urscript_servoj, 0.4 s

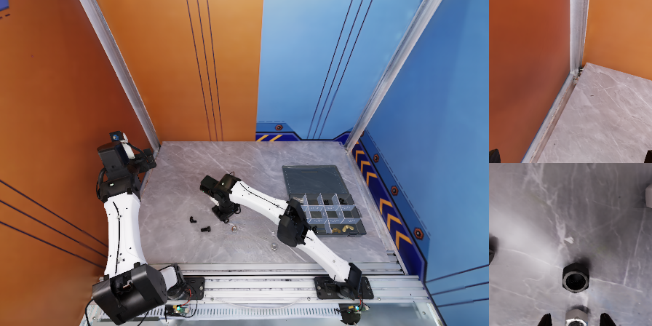R joints 59 149 145 -81 -1 16, 264 136 62, 4 7 -100, 67 -74 -3, 35. L joints 23 70 72 -27 1 1, 358 455 338, 84 34 -43, 38 -93 -1, 95. Camera -123 56 875, 65 0 -76, 0 -100 0
servoj([1.0291, 2.6000, 2.5323, -1.4112, -0.0170, 0.2826]) # right
rq_move(162) # right
servoj([0.4079, 1.2238, 1.2610, -0.4723, 0.0234, 0.0096]) # left
rq_move(2) # left

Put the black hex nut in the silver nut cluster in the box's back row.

servoj([1.0358, 2.5854, 2.4465, -1.3423, 0.0017, 0.2963]) # right
rq_move(145) # right
